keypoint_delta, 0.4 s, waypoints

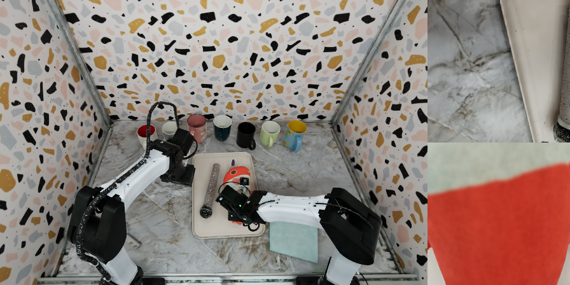R 110 841 374, 2 89 45, 100 1 -6, 42. L -109 746 448, 5 97 24, 98 0 -19, 59. Camera 882, 1 77 64, 100 -1 0

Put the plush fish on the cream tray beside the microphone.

R502512504549494507466493511 L500500500504500499496500501
